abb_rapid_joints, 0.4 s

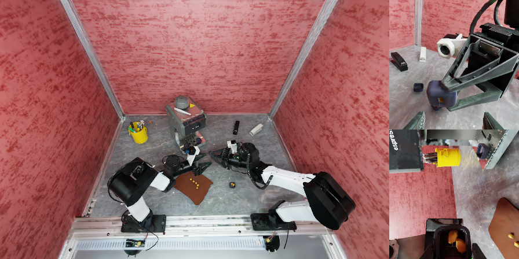R joints 32 78 30 29 -32 78, 272 -31 174, 41 86 -29, -8 -29 -95, 30. L joints -36 95 21 73 32 -10, 256 6 165, 37 -93 -3, -91 -37 18, 53. Camera -139 79 870, 64 -2 -77, -2 -100 1
T_ROB_R: MoveAbsJ [32.0,77.6,29.7,29.0,-31.7,78.2], vmax, fine, tool0;
T_ROB_R: g_MoveTo 29.8;
T_ROB_L: MoveAbsJ [-35.6,95.2,20.7,72.9,31.7,-10.0], vmax, fine, tool0;
T_ROB_L: g_MoveTo 53.3;

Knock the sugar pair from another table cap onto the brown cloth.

T_ROB_R: MoveAbsJ [34.6,77.2,29.0,28.9,-30.8,78.1], vmax, fine, tool0;
T_ROB_R: g_MoveTo 18.9;
T_ROB_L: MoveAbsJ [-35.6,95.3,20.7,72.9,31.7,-10.0], vmax, fine, tool0;
T_ROB_L: g_MoveTo 54.0;
